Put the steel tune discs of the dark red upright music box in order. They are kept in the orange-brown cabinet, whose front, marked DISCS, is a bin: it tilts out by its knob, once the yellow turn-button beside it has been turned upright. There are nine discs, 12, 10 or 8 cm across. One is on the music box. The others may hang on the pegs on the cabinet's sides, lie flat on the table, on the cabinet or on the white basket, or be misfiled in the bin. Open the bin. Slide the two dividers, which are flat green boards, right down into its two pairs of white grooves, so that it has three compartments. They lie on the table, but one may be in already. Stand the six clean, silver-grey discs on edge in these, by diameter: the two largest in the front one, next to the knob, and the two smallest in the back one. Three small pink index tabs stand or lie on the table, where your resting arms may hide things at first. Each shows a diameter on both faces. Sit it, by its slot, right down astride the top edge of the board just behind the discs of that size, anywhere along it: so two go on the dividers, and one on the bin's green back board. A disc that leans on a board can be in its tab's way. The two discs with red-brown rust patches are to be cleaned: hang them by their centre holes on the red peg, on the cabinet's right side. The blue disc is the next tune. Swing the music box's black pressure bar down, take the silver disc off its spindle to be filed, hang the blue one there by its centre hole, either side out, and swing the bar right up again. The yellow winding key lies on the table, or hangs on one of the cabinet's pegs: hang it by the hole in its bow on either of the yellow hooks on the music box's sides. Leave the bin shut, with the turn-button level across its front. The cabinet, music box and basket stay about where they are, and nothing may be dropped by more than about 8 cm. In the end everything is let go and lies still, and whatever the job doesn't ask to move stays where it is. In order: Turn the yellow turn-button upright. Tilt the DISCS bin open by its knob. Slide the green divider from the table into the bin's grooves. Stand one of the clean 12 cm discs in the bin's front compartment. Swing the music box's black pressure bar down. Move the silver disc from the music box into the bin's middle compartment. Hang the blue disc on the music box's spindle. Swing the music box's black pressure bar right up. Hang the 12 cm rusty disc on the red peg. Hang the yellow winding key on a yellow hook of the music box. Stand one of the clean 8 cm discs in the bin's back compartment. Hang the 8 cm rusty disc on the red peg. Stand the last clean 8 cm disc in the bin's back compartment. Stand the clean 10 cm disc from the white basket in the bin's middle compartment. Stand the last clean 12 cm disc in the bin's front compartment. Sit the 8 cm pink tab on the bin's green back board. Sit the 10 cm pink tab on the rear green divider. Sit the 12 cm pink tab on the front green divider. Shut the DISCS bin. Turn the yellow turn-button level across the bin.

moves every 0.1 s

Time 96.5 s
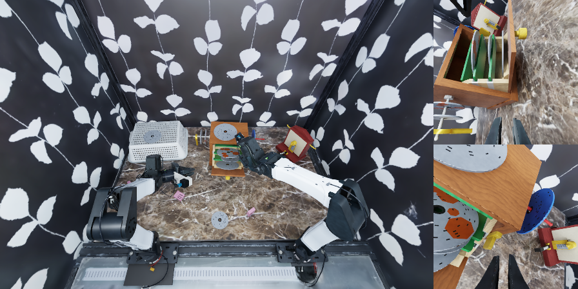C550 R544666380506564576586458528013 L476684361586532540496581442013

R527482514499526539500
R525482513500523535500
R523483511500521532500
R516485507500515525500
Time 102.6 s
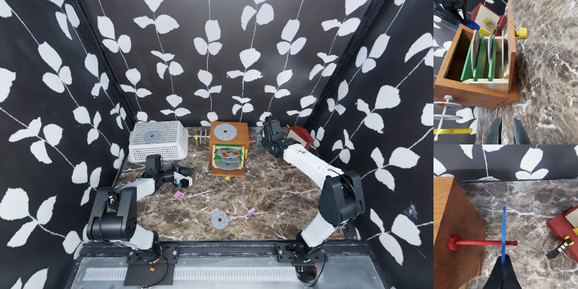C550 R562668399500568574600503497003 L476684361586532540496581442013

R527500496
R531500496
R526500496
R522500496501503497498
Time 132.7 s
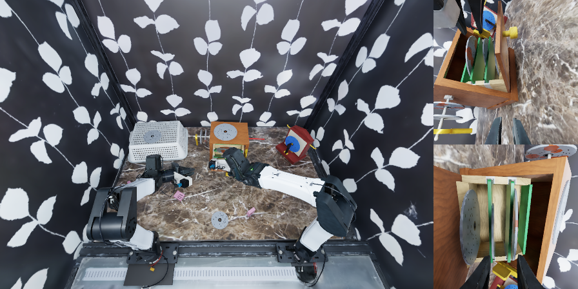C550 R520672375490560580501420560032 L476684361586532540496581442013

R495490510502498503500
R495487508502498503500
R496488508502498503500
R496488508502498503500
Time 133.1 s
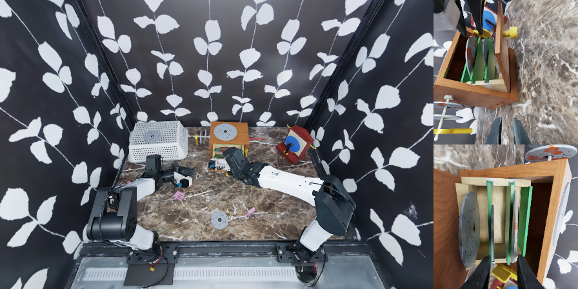C550 R520672375489559580501420560032 L476684361586532540496581442013

R497489507502499503500
R497490506502499502500
R497493504
R498497502
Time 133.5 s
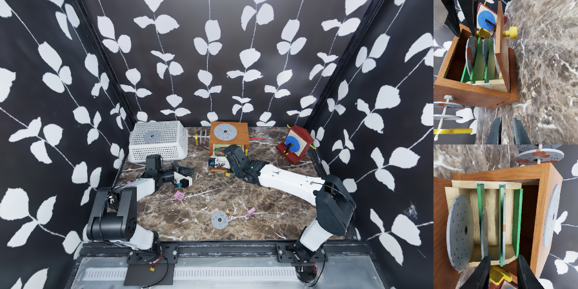C550 R519669377487558581502419558032 L476684361586532540496581442013

hold
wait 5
R500502504
R500505509
R500507513
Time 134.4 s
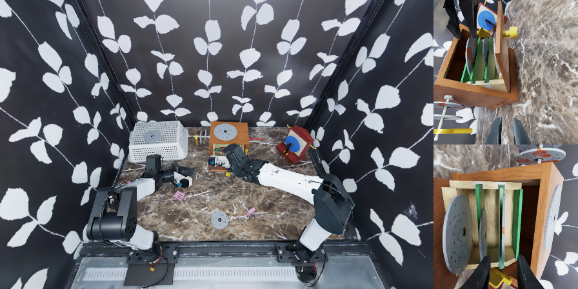C550 R519670379488558581502419559032 L476684361586532540496581442013

R499508513
R499508512
R498507512
R498504508
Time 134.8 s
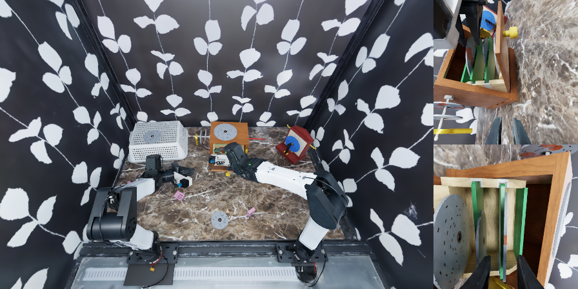C550 R520674383488559580502419559032 L476684361586532540496581442013

R498501505
R498498501
R498497500
R499498500
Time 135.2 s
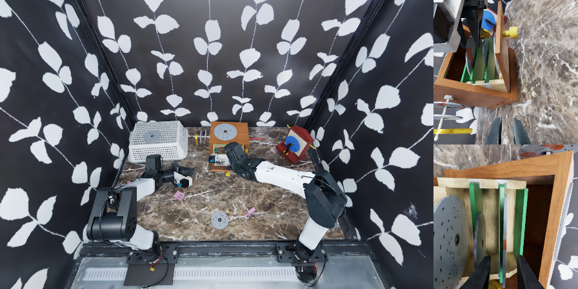C550 R519674384488558580502419559032 L476684361586532540496581442013

R499498500
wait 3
R500499500500500501469
R500499500500500501469
R500499500500500500486
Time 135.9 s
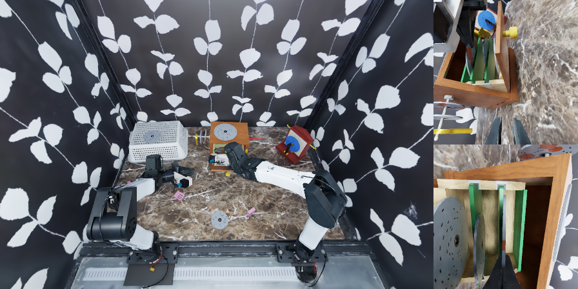C550 R519674384487558581502419559003 L476684361586532540496581442013

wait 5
R500498500501501500498
R501497501
R499494498504501501498
R498491495506501501498
R499493491508501501498
R501496486510501500498
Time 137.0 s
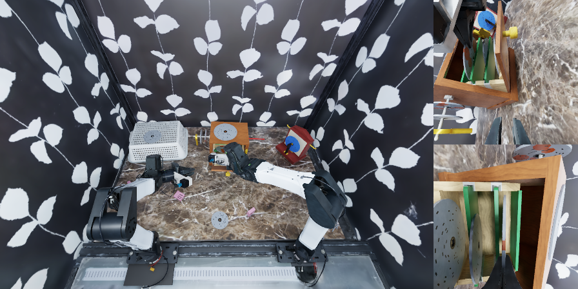C550 R519673383487555583503417556003 L476684361586532540496581442013

R501498483511501500498
R501495484512501501498
R502502483509501500498
R503508481507501498498
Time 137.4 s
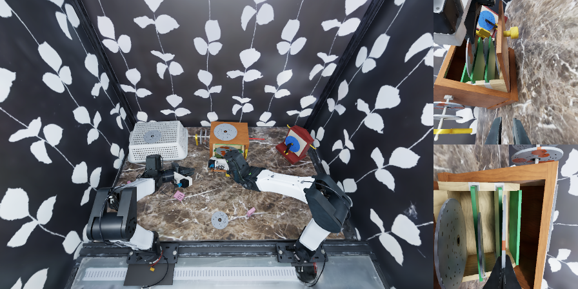C550 R519673380487546588504412547003 L476684361586532540496581442013

R504509481502501497498
R505510480498501496498
R506500478495501497498
R506492474494501498498
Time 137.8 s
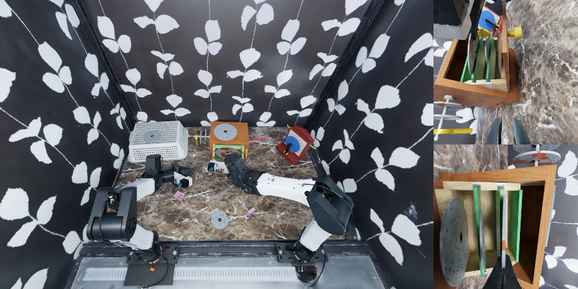C550 R519672376488545588502411546003 L476684361586532540496581442013

R506488468494502499498
R504486464495502499498
R503485463497502499498
R504484463
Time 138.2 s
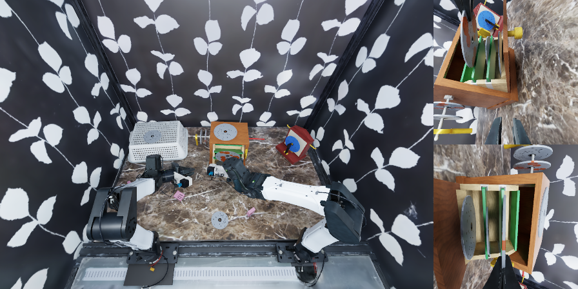C550 R518667367487548587502413549003 L476684361586532540496581442013

R504485469499501500498
R504487474
R505491484
R506494491
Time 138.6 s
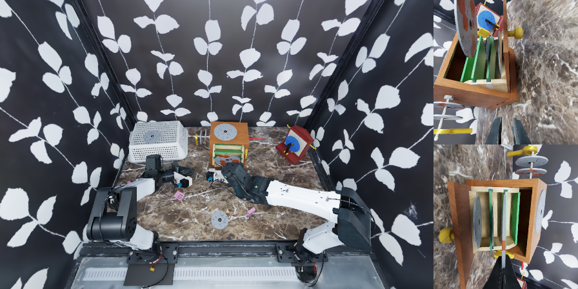C550 R517664360486549586501413550003 L476684361586532540496581442013

R506495496501503500498
R505495497501503501498
R504494497501502501498
R504493497502502501498
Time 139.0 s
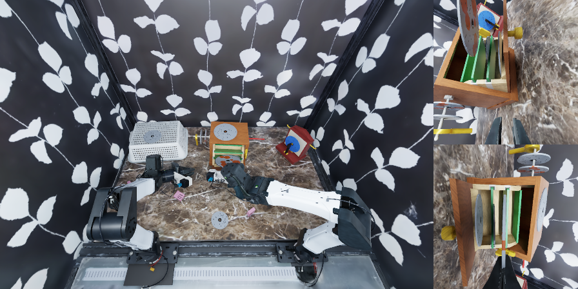C550 R518665359487550586501414550003 L476684361586532540496581442013

R503493498
R502494498
R501498499
hold
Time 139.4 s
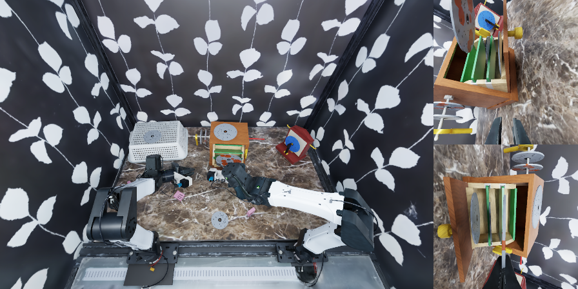C550 R519663359488548587502413549003 L476684361586532540496581442013

R500502500
R500502500
R500502500
R500502500
R500502500
R500502500
R500502500
R500502500
R503497498495501502498
R507493497491502504498
R511474502489505511498
